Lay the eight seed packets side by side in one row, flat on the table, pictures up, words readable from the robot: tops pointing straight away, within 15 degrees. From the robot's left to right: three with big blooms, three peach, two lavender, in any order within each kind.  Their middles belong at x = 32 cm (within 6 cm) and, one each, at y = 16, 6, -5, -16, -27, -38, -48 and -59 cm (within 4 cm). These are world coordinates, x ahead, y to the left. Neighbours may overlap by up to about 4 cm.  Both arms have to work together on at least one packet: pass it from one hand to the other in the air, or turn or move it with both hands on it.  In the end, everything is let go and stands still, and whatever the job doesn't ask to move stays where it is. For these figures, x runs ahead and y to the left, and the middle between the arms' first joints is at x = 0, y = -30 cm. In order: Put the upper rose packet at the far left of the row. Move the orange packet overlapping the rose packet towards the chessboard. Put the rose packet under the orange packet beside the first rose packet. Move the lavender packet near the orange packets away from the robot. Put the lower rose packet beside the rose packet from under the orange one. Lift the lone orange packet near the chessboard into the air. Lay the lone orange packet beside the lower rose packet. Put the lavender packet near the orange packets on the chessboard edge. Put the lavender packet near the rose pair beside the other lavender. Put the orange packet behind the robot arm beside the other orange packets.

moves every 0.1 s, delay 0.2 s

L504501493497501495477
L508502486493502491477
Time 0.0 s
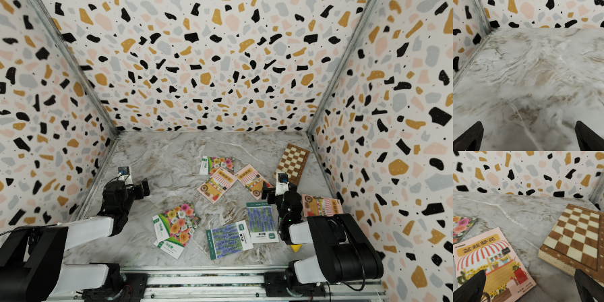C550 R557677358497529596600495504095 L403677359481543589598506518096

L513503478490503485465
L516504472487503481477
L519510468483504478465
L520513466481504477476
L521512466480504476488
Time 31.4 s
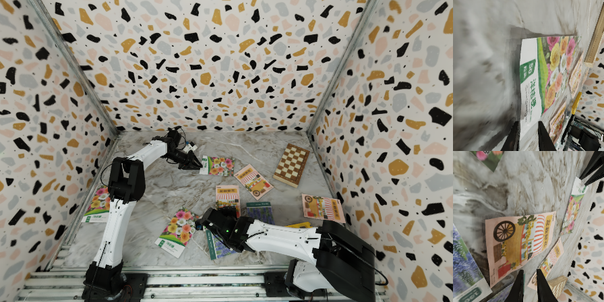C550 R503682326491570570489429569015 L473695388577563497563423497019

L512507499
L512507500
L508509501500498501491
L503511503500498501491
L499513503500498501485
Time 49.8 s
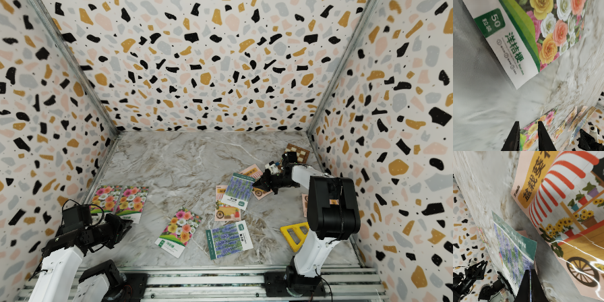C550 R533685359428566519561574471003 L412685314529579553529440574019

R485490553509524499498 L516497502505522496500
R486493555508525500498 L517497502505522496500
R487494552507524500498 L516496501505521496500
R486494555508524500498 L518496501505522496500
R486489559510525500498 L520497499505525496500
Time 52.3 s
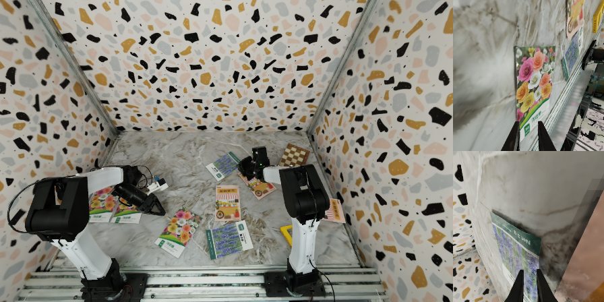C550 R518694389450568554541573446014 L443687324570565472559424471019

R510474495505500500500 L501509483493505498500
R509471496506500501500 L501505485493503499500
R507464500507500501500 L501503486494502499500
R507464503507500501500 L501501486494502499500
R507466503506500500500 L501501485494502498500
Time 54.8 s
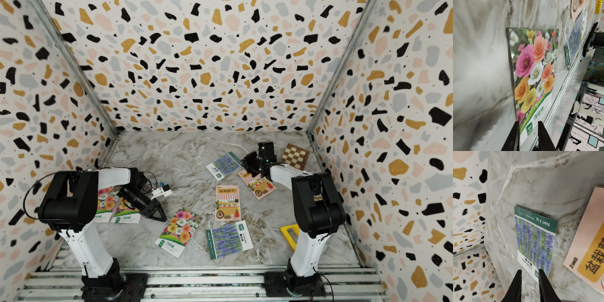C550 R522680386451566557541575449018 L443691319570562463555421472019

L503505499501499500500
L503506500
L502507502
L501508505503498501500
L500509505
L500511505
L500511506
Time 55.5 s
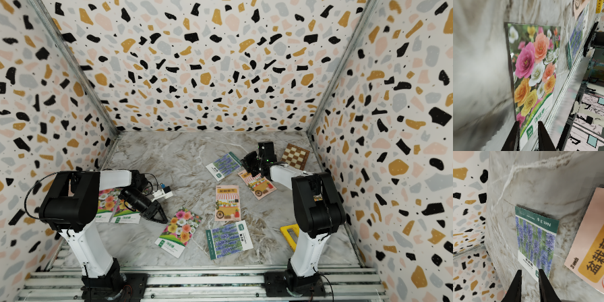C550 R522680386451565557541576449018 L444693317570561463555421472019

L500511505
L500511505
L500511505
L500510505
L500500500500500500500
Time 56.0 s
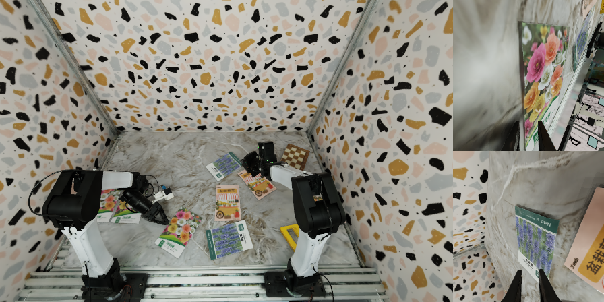C550 R522680386451565557541576449018 L444696317570561464555421473019

L500500500500500500500
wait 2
L504502498
L508503496
L510504495
L510504498
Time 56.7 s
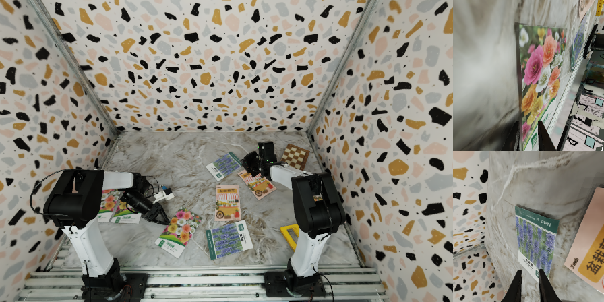C550 R522680386451565557541576449018 L446696317572559463553419475019

L506506502504499502492
L502508505505500503492
L500508507506500503485
L499508508506500503489
L498507506505500503500
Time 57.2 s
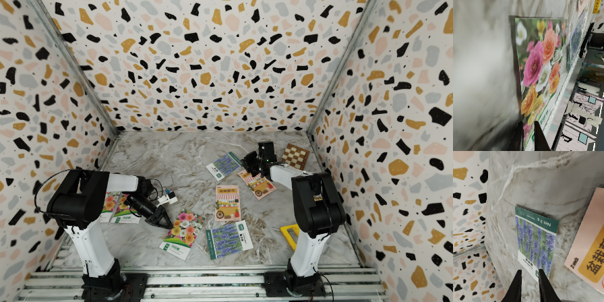C550 R522680386451565557541576449018 L449697314573556461552418478007

L498505506504500503500
L498499506505500503500
L497493506505501503498
L497477506505501503499
L497461506505501503499
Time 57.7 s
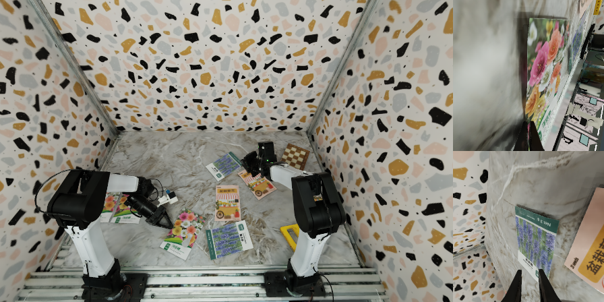C550 R522680386451565557541576449018 L450697314573557462552418478002

L497448506504501503499
L497442505503500503499
L497459500
L497476497499500503499
L497490496498501503499
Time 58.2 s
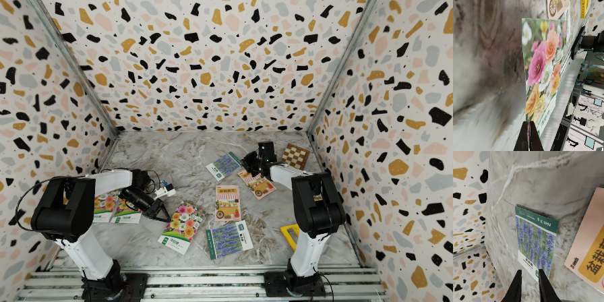C550 R522680386451565557541576449018 L450683316573559465552419473002

L497494499
L497496502
L497496503502501502499
L498497504503500502499
L498498502
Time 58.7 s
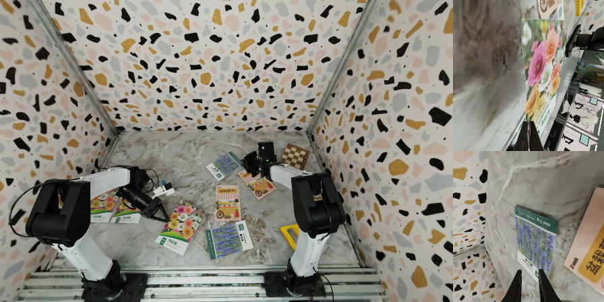C550 R522680386451566557541575449018 L450679315573558463553419476002

L499498502
L499499502
hold
hold
hold
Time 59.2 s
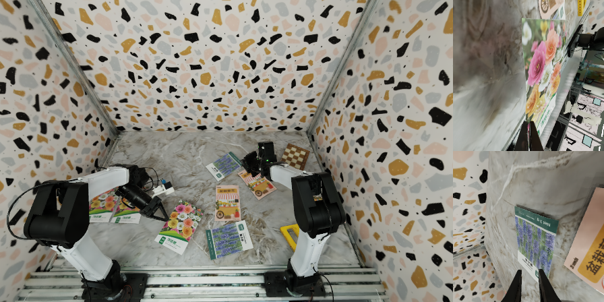C550 R522680386451566557541575449018 L449679315571560464554420474002

R507501491 L488502509501496500499
R515502482500502500500 L476504517501492500499
R516503479 L474505518501492499499
R518498478 L470508519500491499499
R516488483503501500500 L469511516498492499499
R516487481503501500500 L465512518497491499499
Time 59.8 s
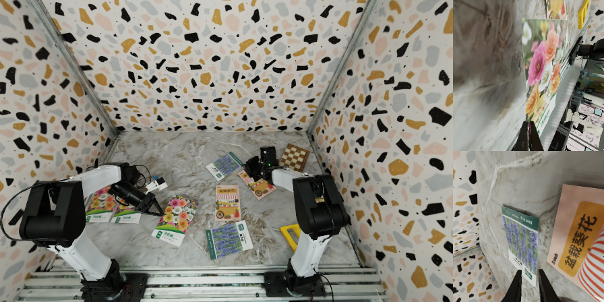C550 R525685382452568556541573445018 L442679321574561472557421477002

R512489484 L472510513497493499499
R512492483 L473509513498494498499
R513494481502500500500 L472510513497493498499
R515496477 L467511517497491498499
R512493482 L473510513497493498499
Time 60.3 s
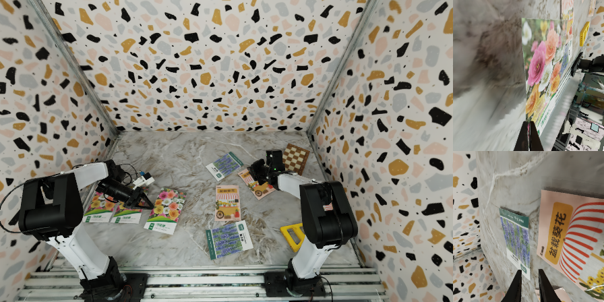C550 R531683377454568558539574445018 L430681329577561483559421484002

R512492482503499500500 L474511512497493498499
R514493479503499500500 L473512513497492498499
R515495476502500500500 L472513514497492497499
R518496473501500499500 L475517511497493497499
R520496472501500499500 L483520507497495497499
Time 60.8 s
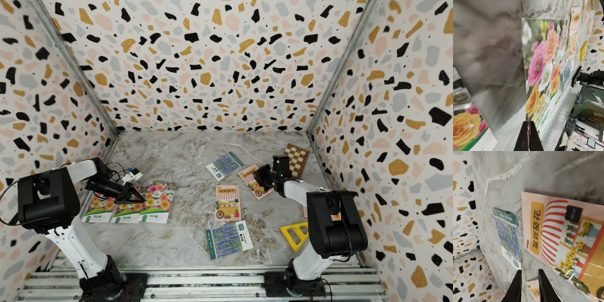C550 R537684370456568558538573443018 L417684337579561494561421492002

R523499467 L493521501497498497499
R524502463500500499500 L498522500
R523505461499500499500 L499520500
R521506460498500500500 L500519499
R517510465 L500518498
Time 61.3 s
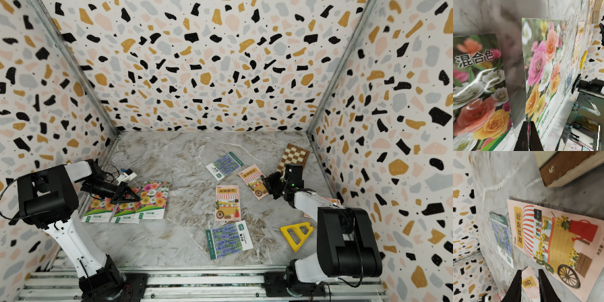C550 R546683361459568561536574443018 L412688340580560497560420497002

R513515469498498500500 L501517497
R505517478499497500500 L501515496
R500515485500497500500 L502514495
R497508492502496500500 L502513494498500498499
R497506495502497500500 L502513494498500498499
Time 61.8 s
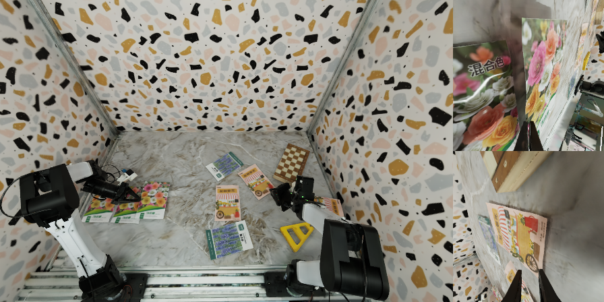C550 R554688351461570561534572439018 L411691341579561498561421496002

R498505495 L502512494498500497499
R498504494 L502511495498500497499
R498504493 L504508494497500497514
R497504493 L507504494497500497514
R498504492 L502502495498500498511
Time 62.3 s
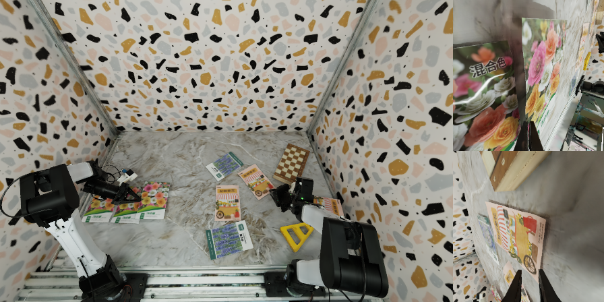C550 R554689352461568562535573441018 L411691341579561499561421496003

R498503494 L498500497
R499501496 L492496498
R499499498 L487491498
L485483497
L487477493498501498500
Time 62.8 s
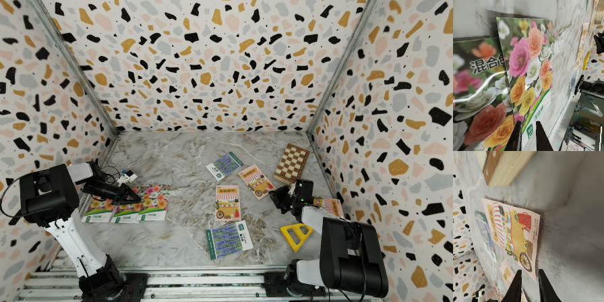C550 R553690350460569561536573441018 L410691341579561499561421497015

R500498500 L494476479497502497513
L499477469497502498513
L501480471498502499507
L503485471498502499513
L504492474499502499512
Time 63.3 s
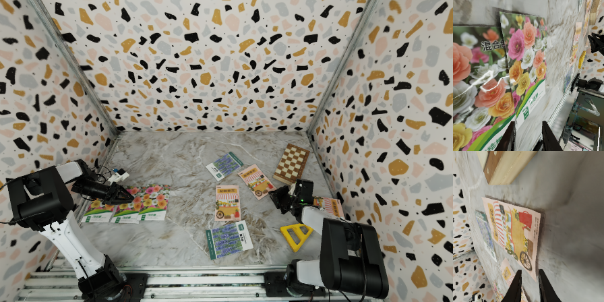C550 R553690350460568561536573442018 L406684337580560499560420498027

L505496472498502498506
L504496475
L502495481
L502495483
L503496486
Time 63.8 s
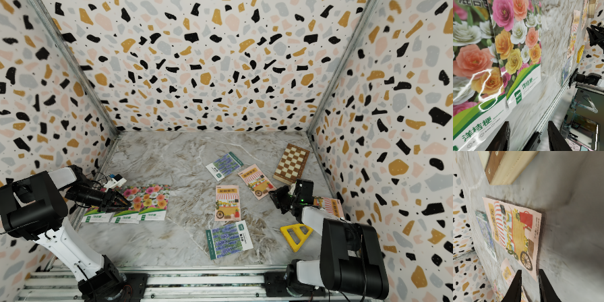C550 R553690350460568561536573442018 L406682329580559498559420498039

L503496486499502499513
L503496486499501499513
L503496485499501499507
L503496486
L502496490
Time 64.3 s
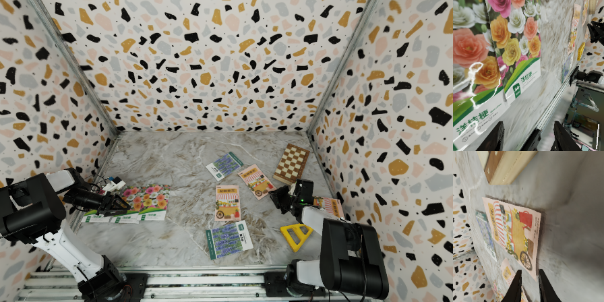C550 R553690350460568561536573442018 L407682326580559498559420498052

L502497493
L502497493
L503497494
L503497494
L502497495
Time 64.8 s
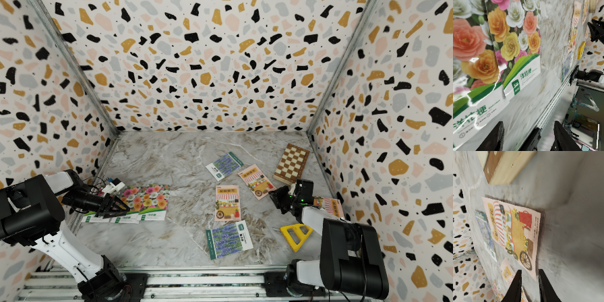C550 R553690350459568561536573442018 L407682324580560498560420497052

L501497496
L501498497
L501499498
hold
hold
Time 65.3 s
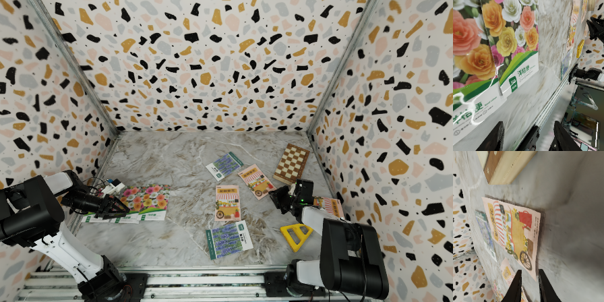C550 R553690350459568561536573442018 L407681323581559497559419497052

hold
R501502502
R501505504499500500500
R501506504
R500508504
R501509505
R501508506
R501509505
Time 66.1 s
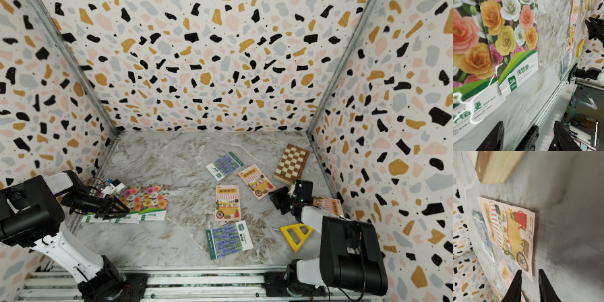C550 R553692349459569560536572440019 L407681322581559497559419498052

R500510504
R501510503
R501511503
R501510504
R500509504
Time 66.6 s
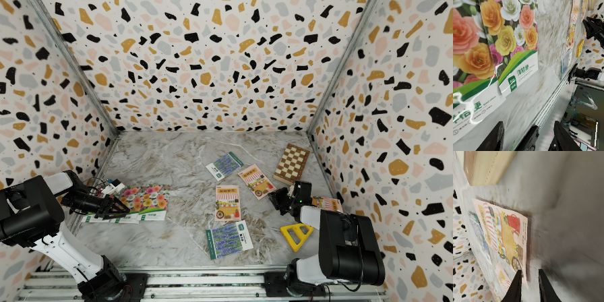C550 R553695350459569559536572440019 L407681322581559497559419498052

R501511502
R501514500
R501516498
R500500500500500500500
R500500500500500500500
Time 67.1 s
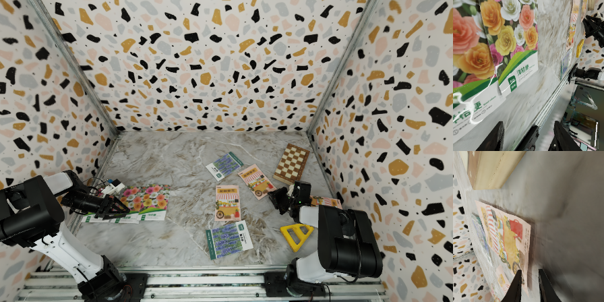C550 R553695352459566563536575444019 L407681322581559497559419498052

hold
hold
R498503504
R495504508
R494504511
R494504514
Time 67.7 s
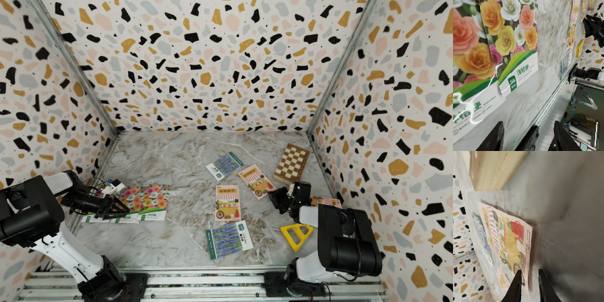C550 R553695352459566563535575444019 L407681322581559497559419498052

R496506512499500500492
R498508509499501499492
R499509506499501499484
R499508505500500499489
R499506505
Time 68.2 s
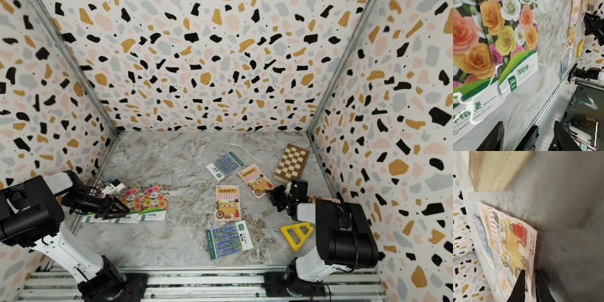C550 R551696355459566563535575444008 L407681322581559497559419498052

R500506503
R500500502
R500494502
R500479502
R500463502
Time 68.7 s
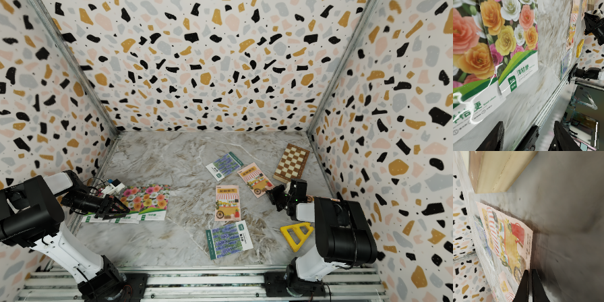C550 R551696356459565563535576445004 L407681322581559497559419498052

R499449504
R499446503
R498468499497500500496
R498489496495500500497
R498504494494500500497
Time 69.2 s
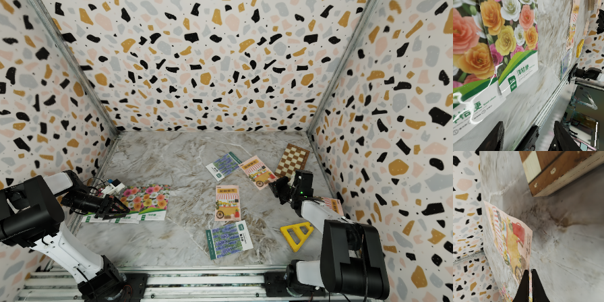C550 R552679358460563566535577448004 L407681322581559497559419498052

R498504497496499500497
R498500501
R499498503
R499497504
R499497505
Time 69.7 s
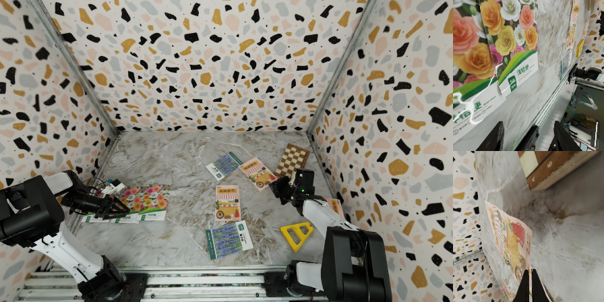C550 R551679355460567563535575443004 L407681322581559497559419498052

R499499504
R500500502
hold
hold
hold
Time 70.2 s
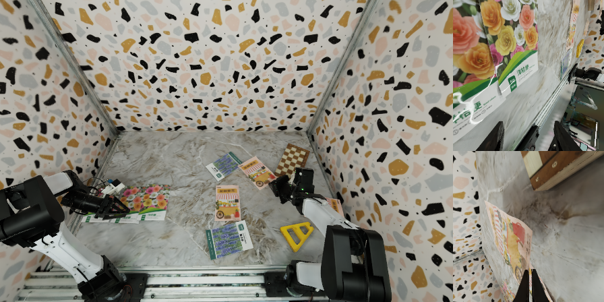C550 R551679356460567563535575443004 L407681322581559497559419498052

R486497501501499500497 L508497507502496498500
R471494501502497501497 L517493513503491495500
R471493501502497502497 L517492514504490494500
R470490502503499503497 L522489520505487492500
R469488502503500503497 L524488524506484490500
R467487503503501503497 L526488525506484490500
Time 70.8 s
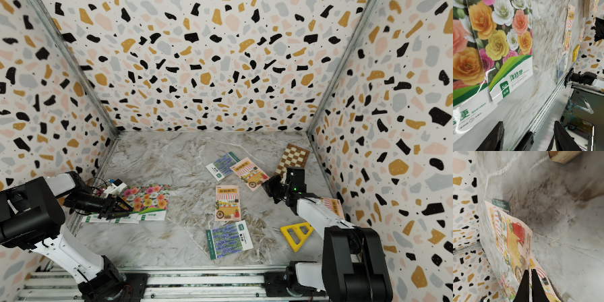C550 R542678355455567560539575446004 L411680324582557502557418501052

R463485502503500503497 L527486528507483489500
R464483505504501504497 L526485532508481488500
R466482506505501504497 L525485531508481488500
R465484506505501504497 L525484533508481488500
R464486506504501504497 L524482536509480487500
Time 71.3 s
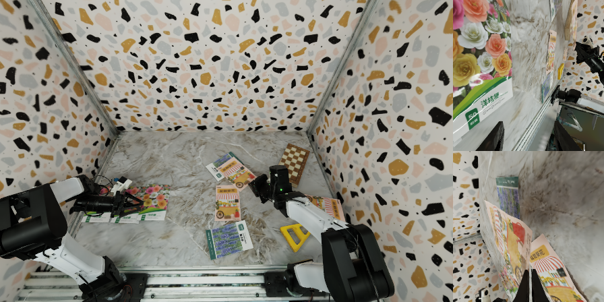C550 R527676354451565558541576450004 L422677329586548518548412506052

R465488506503501504497 L522482536509481487500
R464488507503501504497 L521479539510481487500
R463487507503501504497 L521476542511481486500
R464488506503501504497 L520474542512483487500
R463487506503501504497 L523470543513481487500
